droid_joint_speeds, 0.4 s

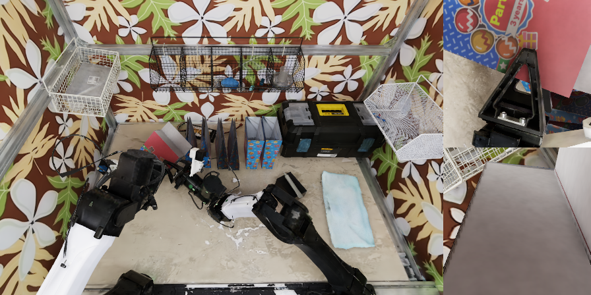R joints 55 144 92 69 4 35, 386 236 183, 60 75 29, 73 -36 -58, 44. L joints -23 55 72 -62 -16 -79, 253 251 297, 72 0 -69, 61 -46 64, 80. Camera -107 68 878, 62 -1 -78, -1 -100 0

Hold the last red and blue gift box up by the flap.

[0.02, -0.46, -0.69, 0.10, 0.32, 0.36, 0.56, -0.53, -0.36, -0.58, 0.49, -0.32, -0.47, 0.16]
